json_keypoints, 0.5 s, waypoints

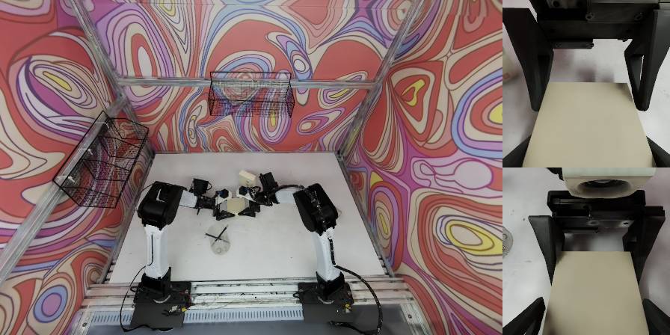R 360 27 37, -5 86 -51, 100 5 -2, 91. L 360 68 18, 3 -92 -38, -100 -4 1, 86. Camera -142 -6 911, 65 -1 -76, 0 -100 2
{"right": {"points": [366.7, -75.7, 97.9, 304.9, 24.5, 37.9, 415.5, 30.3, 35.9]}, "left": {"points": [356.4, 178.4, 63.9, 307.5, 65.4, 18.5, 413.5, 69.8, 17.4]}}

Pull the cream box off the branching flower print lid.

{"right": {"points": [366.6, -76.1, 100.4, 311.1, 24.4, 39.5, 410.4, 29.5, 38.8]}, "left": {"points": [356.6, 178.4, 63.8, 309.6, 65.5, 18.6, 411.4, 69.6, 17.3]}}
